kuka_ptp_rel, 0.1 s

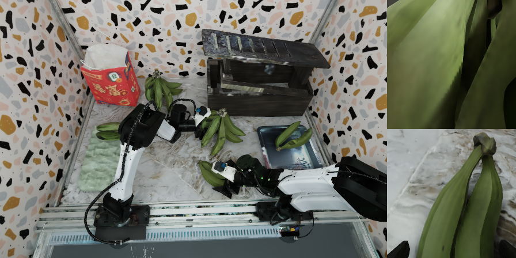R joints 55 66 7 18 -10 -10, 131 -67 29, 29 70 -65, 93 -36 3, 89. L joints -30 134 64 50 51 12, 382 -63 48, 14 -97 -21, -99 -15 7, 76. Camera -179 46 851, 56 -2 -83, -3 -100 0

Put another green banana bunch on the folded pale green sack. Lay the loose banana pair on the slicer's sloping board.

R: PTP_REL {A1 -0.19, A2 -0.05, A3 -0.03, A4 -0.08, A5 -0.18, A6 -0.16}
R: GRIP(82.8)
L: PTP_REL {A1 0.06, A2 -0.04, A3 0.10, A4 -0.33, A5 0.17, A6 0.09}
L: GRIP(70.3)
